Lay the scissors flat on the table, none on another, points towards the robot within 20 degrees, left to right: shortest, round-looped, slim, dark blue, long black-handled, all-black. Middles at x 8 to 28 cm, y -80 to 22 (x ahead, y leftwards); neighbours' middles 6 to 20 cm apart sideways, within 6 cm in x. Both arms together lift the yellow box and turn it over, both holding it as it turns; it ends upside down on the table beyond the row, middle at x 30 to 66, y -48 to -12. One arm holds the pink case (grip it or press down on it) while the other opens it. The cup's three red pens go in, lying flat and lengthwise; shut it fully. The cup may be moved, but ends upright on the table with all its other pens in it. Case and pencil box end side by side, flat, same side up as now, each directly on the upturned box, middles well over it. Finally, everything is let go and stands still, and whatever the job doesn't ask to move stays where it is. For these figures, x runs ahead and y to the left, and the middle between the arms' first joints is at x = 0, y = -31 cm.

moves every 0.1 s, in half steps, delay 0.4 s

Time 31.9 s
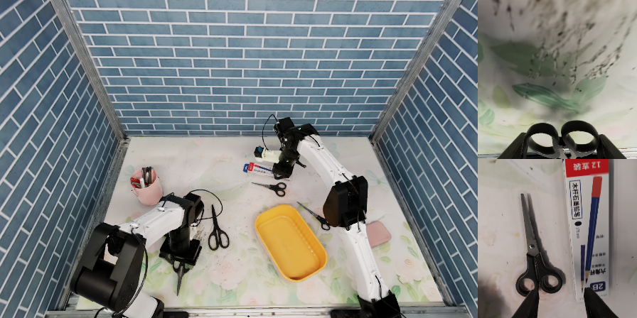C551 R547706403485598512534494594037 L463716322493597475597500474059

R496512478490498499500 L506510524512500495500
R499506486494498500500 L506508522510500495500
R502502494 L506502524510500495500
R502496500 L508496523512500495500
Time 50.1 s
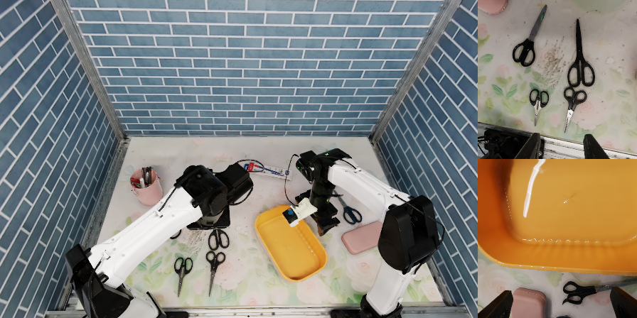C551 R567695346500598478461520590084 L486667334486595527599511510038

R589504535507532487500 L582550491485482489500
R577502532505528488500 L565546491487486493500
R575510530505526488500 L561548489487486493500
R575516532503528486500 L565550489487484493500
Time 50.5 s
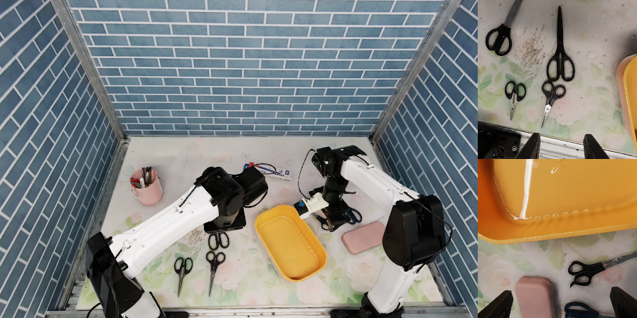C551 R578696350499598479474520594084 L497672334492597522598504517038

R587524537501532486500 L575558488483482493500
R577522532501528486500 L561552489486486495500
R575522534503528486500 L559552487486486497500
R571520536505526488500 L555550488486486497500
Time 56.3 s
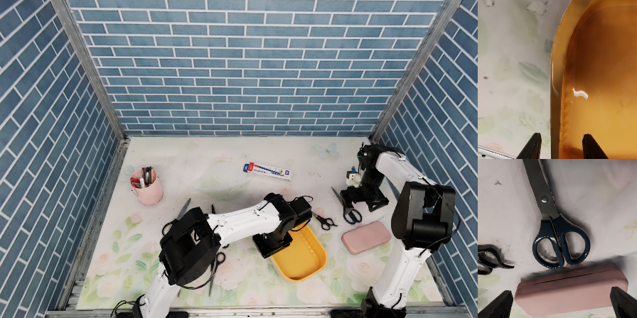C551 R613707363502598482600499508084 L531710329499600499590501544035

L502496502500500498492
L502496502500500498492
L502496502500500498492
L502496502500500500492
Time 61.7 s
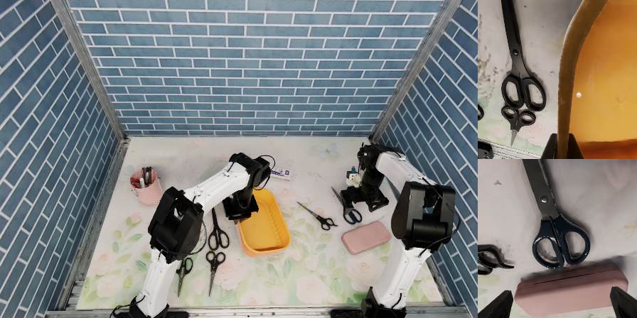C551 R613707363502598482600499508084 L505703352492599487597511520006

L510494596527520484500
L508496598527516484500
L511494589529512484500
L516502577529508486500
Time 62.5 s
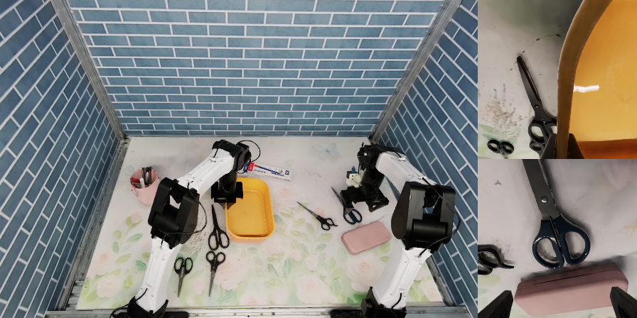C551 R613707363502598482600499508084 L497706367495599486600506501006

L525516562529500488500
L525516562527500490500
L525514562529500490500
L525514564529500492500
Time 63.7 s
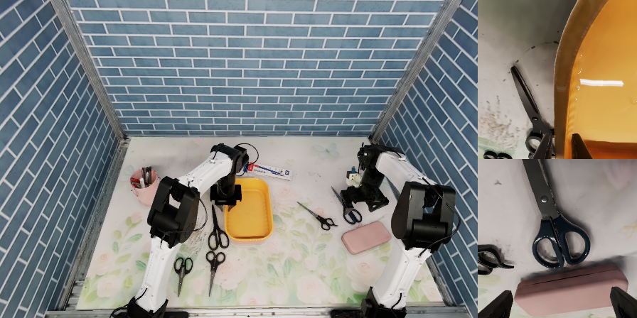C551 R613707363502598482600499508084 L496711367496599485600504500024

L523490538519500488500
L521488532515500491500
L514488523511500493500
L509488513508500495500
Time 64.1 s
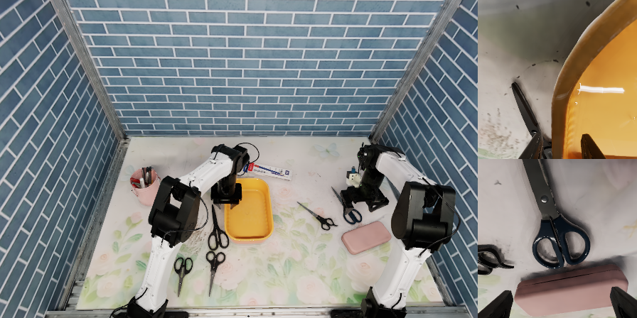C551 R613707363502598482600499508084 L497712371495599491600505500033

L504490506
L502490502
L502492500
L500492498
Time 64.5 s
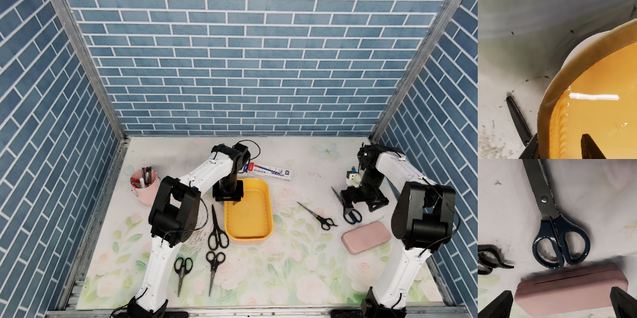C551 R613707363502598482600499508084 L499712375499600497600501501033

L500492498
L500492498
L500494498
L500496498
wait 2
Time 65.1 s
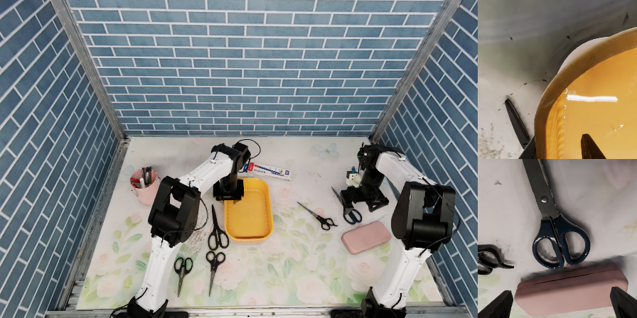C551 R613707363502598482600499508084 L499712375499600499600501501033

hold
L500502498498500500495
L500502498498500500495
L500502498498500500492
L500502498498500500492
L502502500500500500492
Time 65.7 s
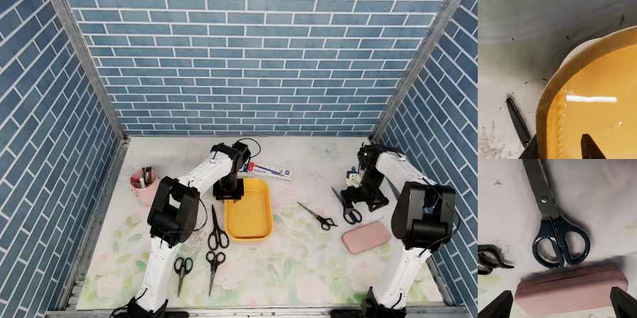C551 R613707363502598482600499508084 L499711375500600499600500501033

L502502500500500500492
L502502500500500500492
L502502500500500500492
L502502500500500498492
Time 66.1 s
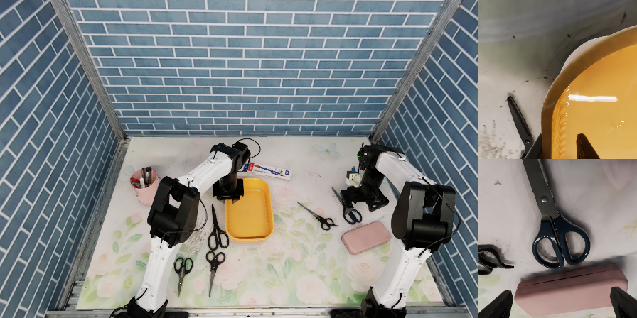C551 R613707363502598482600499508084 L499711375499600499600501501024

L502502502500500498494
L502502500500500498495
L502502502500500500495
L500502502500500500495
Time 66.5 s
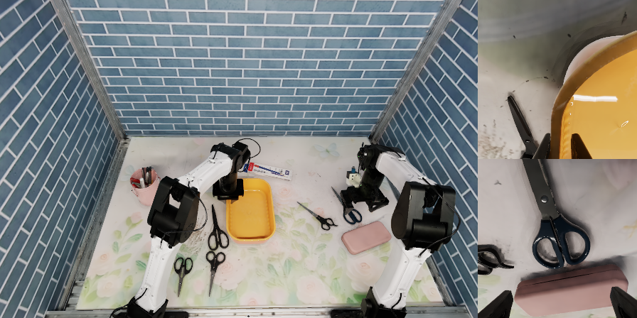C551 R613707363502598482600499508084 L499711375499600499600501501014

L498502502500500502495
L496504500500500502495
L494506500500500504506
L495504510
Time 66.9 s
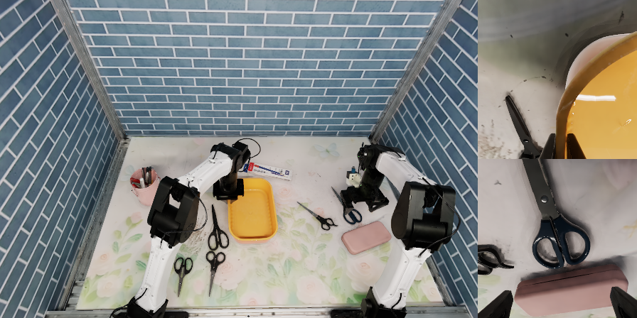C551 R613707363502598482600499508084 L500711375501600498600499501007

L496504520
L496502528
L494510523
L493518515494500504500
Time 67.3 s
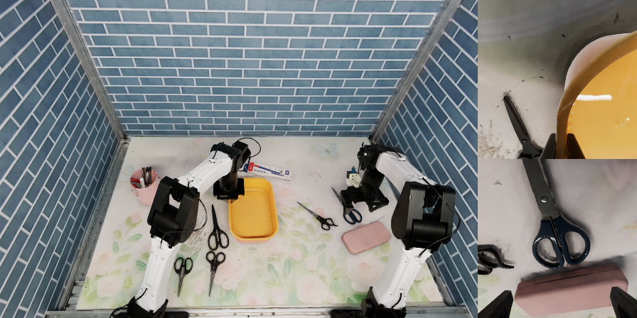C551 R613707363502598482600499508084 L500710375501600498600499501007

L491520513494500504500
L491520517494500504500
L490520521
L489522519
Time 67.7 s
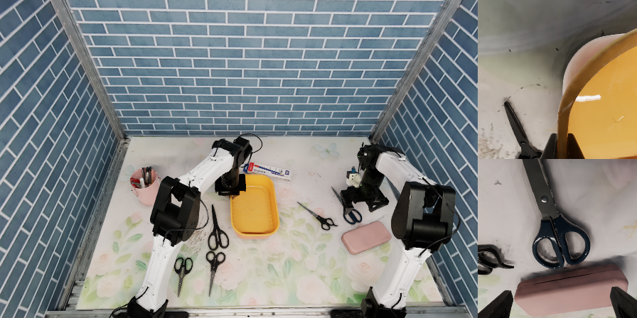C551 R613707363502598482600499508084 L501708378502600501600498500006

L487522513
L487520507
L486520503494500504529
L486520501494500504529
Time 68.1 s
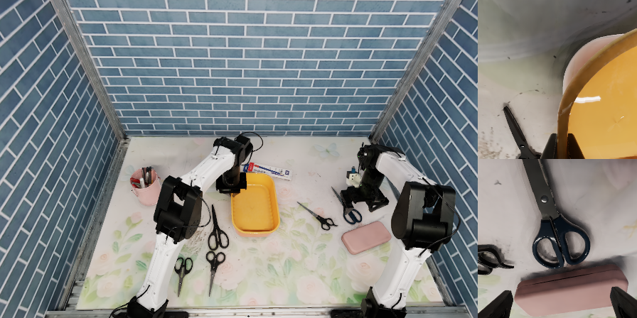C551 R613707363502598482600499508084 L502708381501600500600499500006

L488520501494500502518
L490520499
L492518499
L496512498
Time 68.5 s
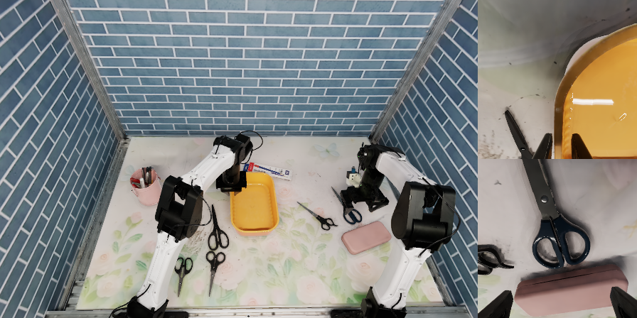C551 R613707363502598482600499508084 L502708382501600501600499500024

L500504498
hold
L504498498
L504498500
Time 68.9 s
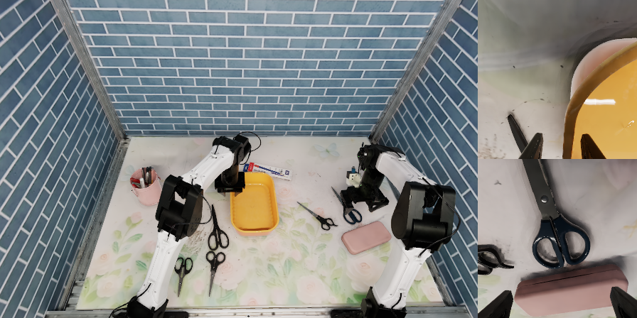C551 R613707363502598482600499508084 L500711382500600499600500501033

hold
hold
hold
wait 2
R502516502500502500500 L500476498
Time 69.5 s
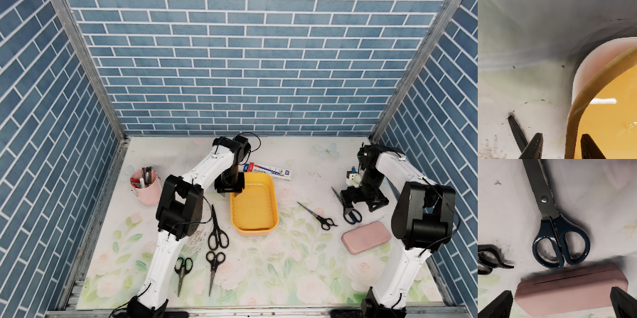C551 R613707363502598482600499508084 L500711382499600498600501500033

R502532504500504500500 L500452500
R502532504 L500456500
R504538506500506500500 L498456494
R505540510 L493466487494500504500
R505544508 L493464487494500504500
R503542508 L495470490
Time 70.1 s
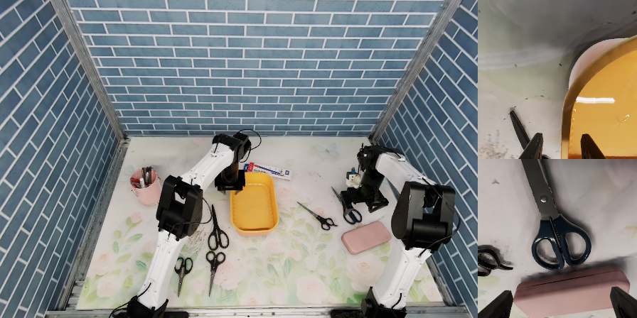C551 R613708363502598481600499508084 L501707383501600500600499500033

R502546506 L493486489
R502548504 L493500489494500504500
R500548502 L493508489494500504500
R500540502 L495508492
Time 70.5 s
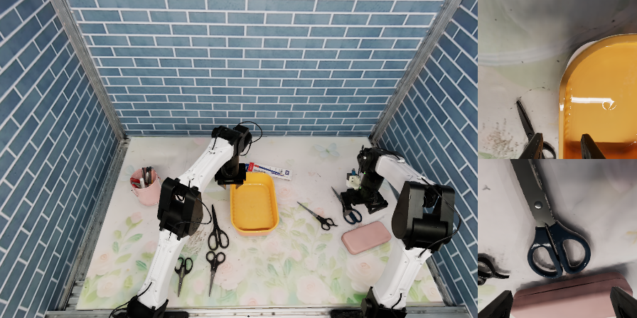C551 R614711363502599483600499507084 L501699384501600501600499500033

R500538502 L498506494
R500538502 L498506496
R500542500 L498506496
R500542500494504502500 L498506498
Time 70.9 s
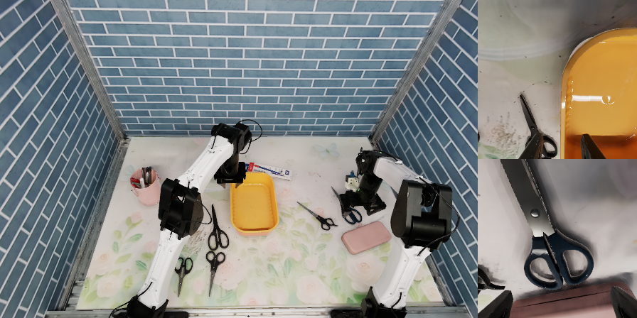C551 R614714363502599483600499506084 L501698383501600499600499500033

R500538500494504502500
R500532500
R498526500
R498524498
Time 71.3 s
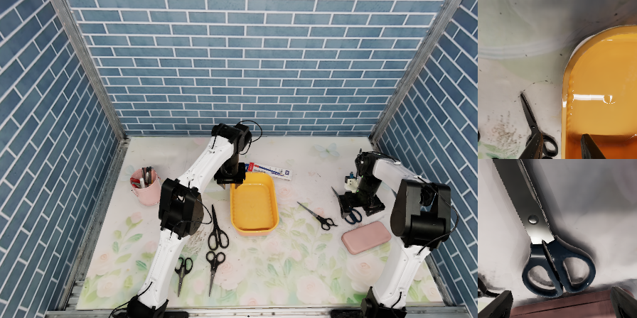C551 R614716364502599483600499506084 L501698383500600498600500500033

R498524498496502502495
R498522498496502502495
R498514498498500500491
R498506500500500500491
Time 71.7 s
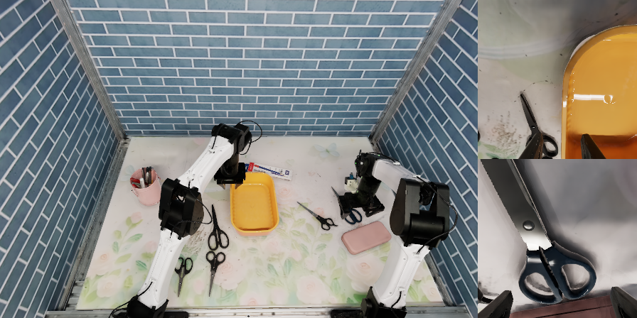C551 R614718364502598483600499506084 L500698383500600498600500500033

R498500500500500500491
R498498500500500500491
R500498500500500500491
R500498500500500500491
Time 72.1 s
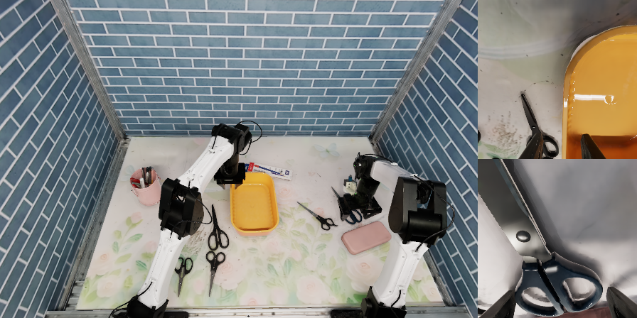C551 R614721363502598481600499505075 L500698383500600498600500500033

R500498500500500500495
R500498500500498500495
R500498500500500500495
R500498500500500500506
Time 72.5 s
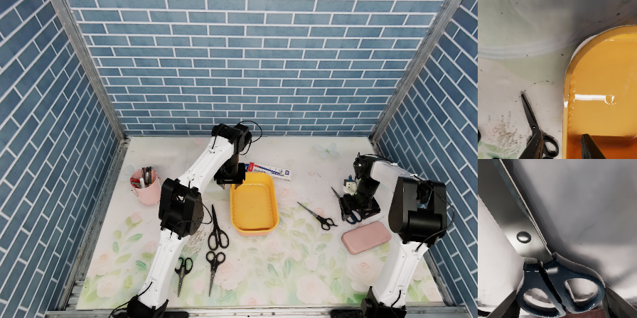C551 R614721363502598481600499505068 L500698383499600498600501500033

hold
hold
R500468500 L494490496500502498495
R500438500 L487480491500504498495
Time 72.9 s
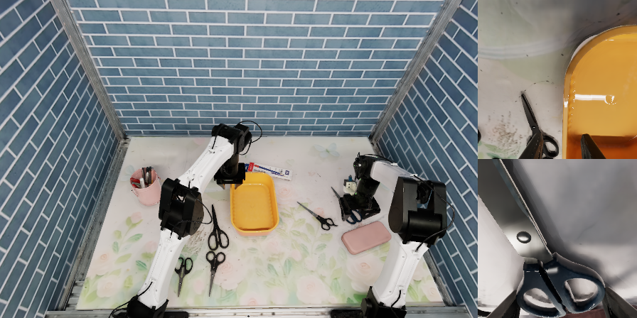C551 R614721363502598481600499505068 L500698383499600498600501500033

R500412502 L483470487502506498495
R494408500504492500500 L466444481504508498500
R485414491506486502500 L452418476508512495500
R485430485504484502500 L454406480511512493500
R473428484506476504500 L446408472511514493500
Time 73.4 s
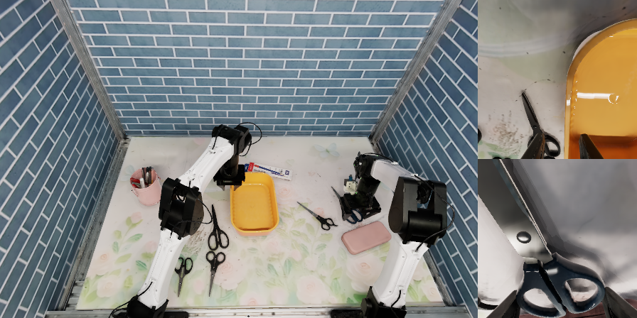C551 R614718363501598480600500505068 L499700381498600496600502499030

R463422487508470503500 L439424463509516493500
R457416487510466503500 L434440457508516495500
R451412484512464505500 L431452461509516493500
R446416480512462505500 L431460467513518493500
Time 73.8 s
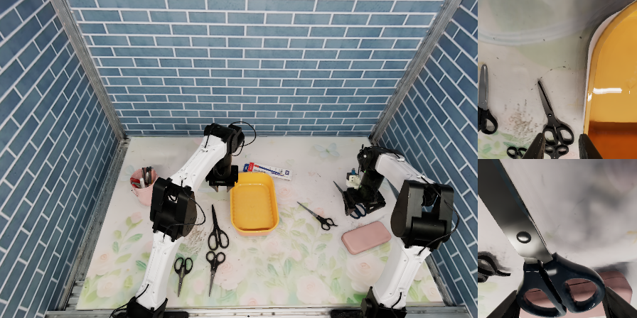C551 R613709363501598481600500509068 L492693377498600495600502495029

R448424478510464505500 L435468469513518493500
R442432477510464505500 L438476473515520493500
R438440475510464503500 L438484473515520493500
R436446475510464503500 L438490473515520493500
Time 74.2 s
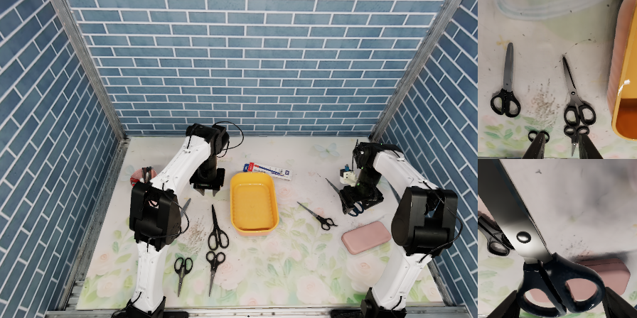C551 R607701361503599484597501523068 L482690369497600492599502490029

R431456471510464503500 L438500477515520493500
R433466467508464503500 L442510481517520493500
R435474465508466503500 L446518482518520495500
R433480465508466503500 L453528486518522495500
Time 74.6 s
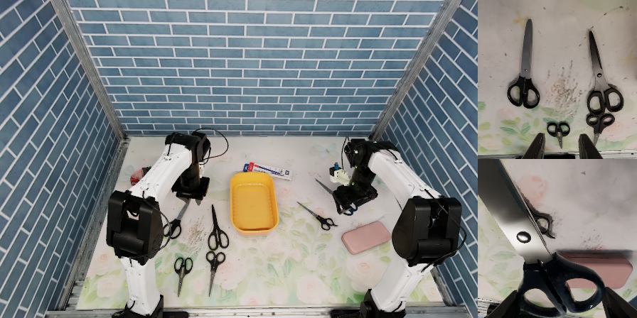C551 R598693358503599488592502540068 L470691361498600491599501483029

R431482465508466503500 L457534493518522495500
R431484471510466503500 L460538497518522495500
R428488472512464503500 L466538505520520494500
R422490472514462503500 L473534508520518496500
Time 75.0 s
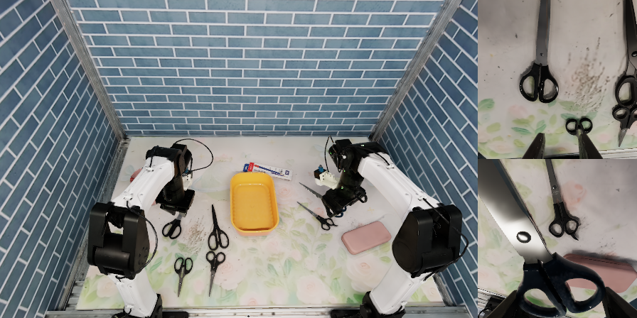C551 R587689354504600492583501556068 L459696354499600491597499476029

R434488479514468503500 L481520516520514496500
R432488481514468503500 L492500523520510496500
R432490481516468503500 L498486526520508496500
R438492483516470503500 L502480524518506497500
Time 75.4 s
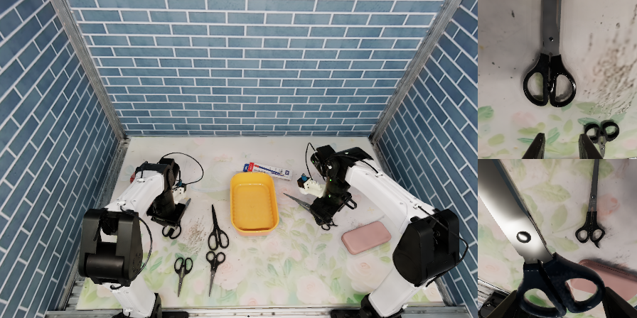C551 R575689348505600494571501570068 L452706349499599490595497469029

R434498481516468501500 L501480518516504497500
R432500483516466501500 L501480516514502497500
R439500487516470501500 L501480514512500497500
R443508489514470501500 L501482512510500497500
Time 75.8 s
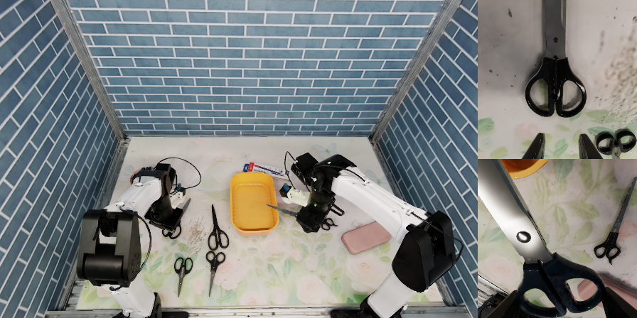C551 R563690344505600497558499582068 L450710349499600492593498464029

R451518494512474499500 L501490508506500498500
R466516499508432497500 L500494506
R478512506506392494500 L502498504
R493504511503360492500 L502498504
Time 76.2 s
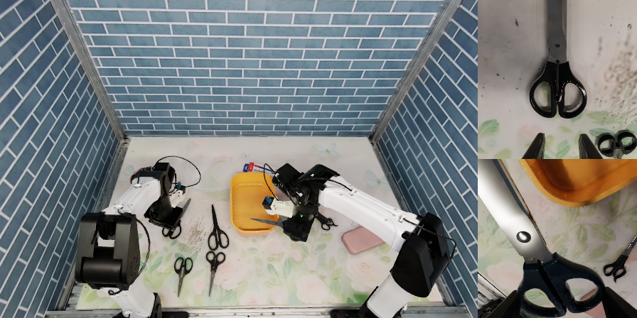C551 R552690339505600502543496590068 L450708350500600496593499463029

R497502510501342490500 L502498504
R497500508499332488500 L502498502
R498500506499326486500 L502498502
R484512499501364488500
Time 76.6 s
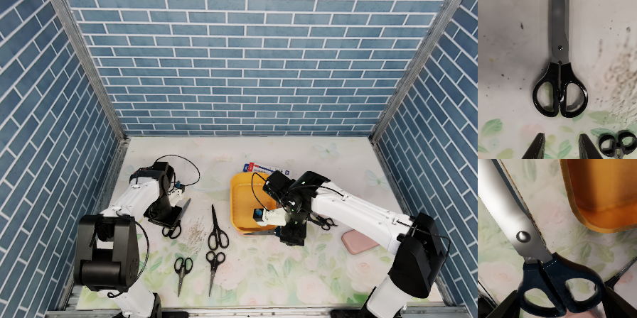C551 R547692337504600504512495599068 L450708351500600498593499463029

R469522494503402492500
R453544486507430493500
R445560484509444493500
R453554490510458495500
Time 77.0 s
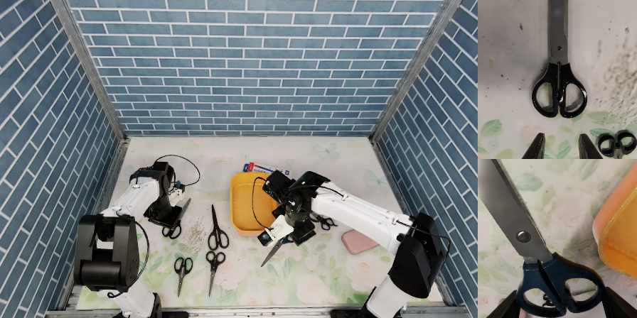C551 R547692338505600506441498581068 L450708351500600498593499463029

R454558498512462497500
R458558501512464497500
R462554501512466497500
R466552501510468497500
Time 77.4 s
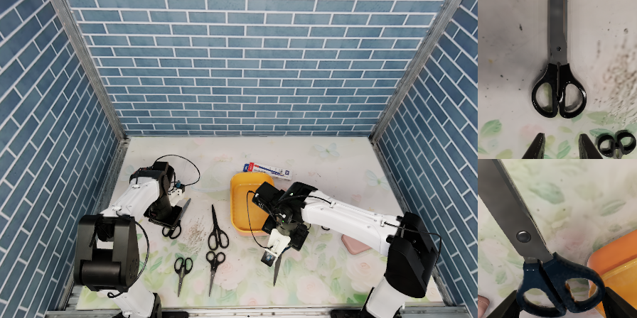C551 R541699334506600508415501553068 L450708351501600498593499463029

R470542504510472499500
R474536504510476499500
R482532505510484499500
R490528505508488499500
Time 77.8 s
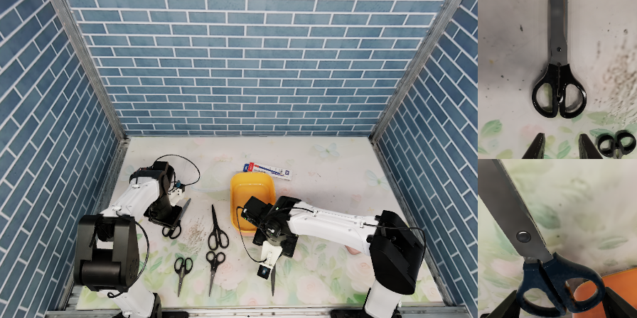C551 R535709332507599510408502538068 L450708351501600498593499463029

R494524506506492500500
R496522506506494500500
R496520504504496500500
R498520504
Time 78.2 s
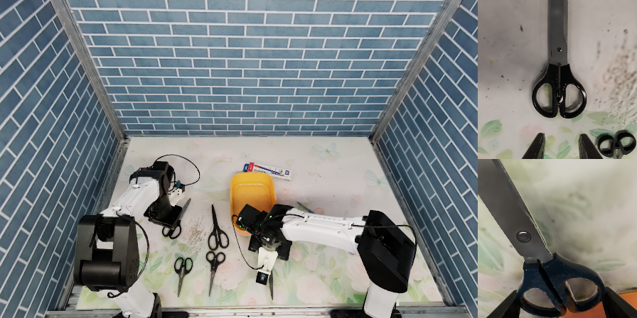C551 R532714331506599513405501530068 L450708351501600498593499463029

R498520504
R498518504
R500512502
R500508502
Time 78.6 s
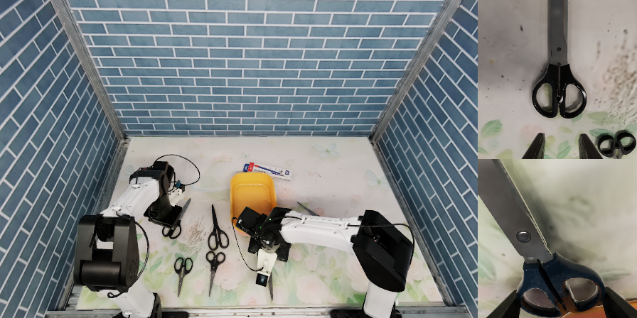C551 R532717331505599514404501529068 L450708351501600498593499463029

R500504502504496498514
R502504502504496498513
R502504502504496498509
R502504500
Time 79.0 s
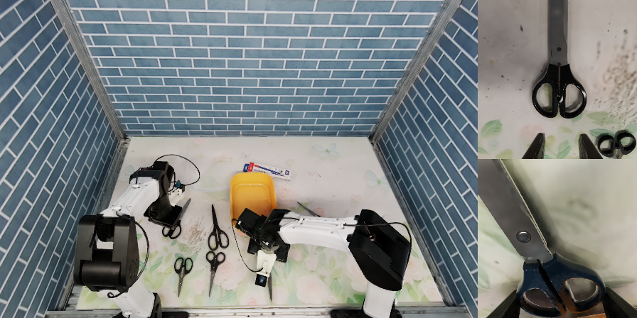C551 R532719332505599514404500529068 L450708351501600498593499463029

hold
hold
hold
hold
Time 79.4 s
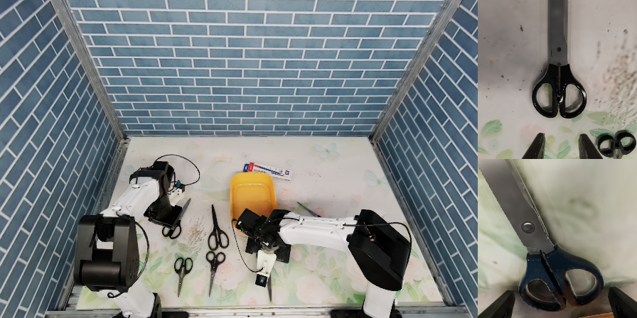C551 R532720332505599515404501528080 L450708351501600498593499463029

hold
hold
R500480500 L500516504500498502500
R500462500 L499532508500496502500
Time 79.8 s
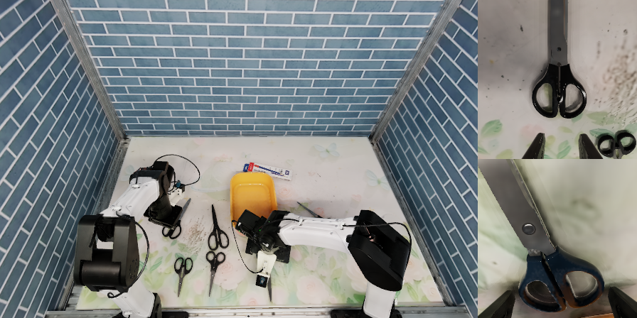C551 R532720332505599516404501527080 L450708351501600499593499463029

R500446500 L499546510500494502500
R496434502 L498558506496494502500
R496434502 L498560500494494502500
R498446500 L498556496494496502500
R500460500 L498550494494496502500
R500470500 L497546492494496502500
R498472502 L497540490494498502500
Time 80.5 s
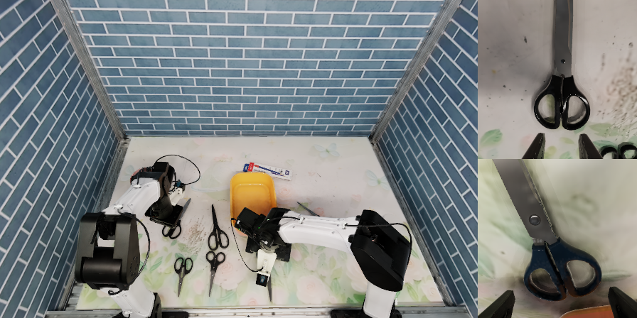C551 R532716332507599515404502527080 L450711353501600501594500465029

R496472502 L497538488492498503500
R494472502 L497540488492498503500
R494474504 L497544488492498503500
R496482502 L497544486492498503500
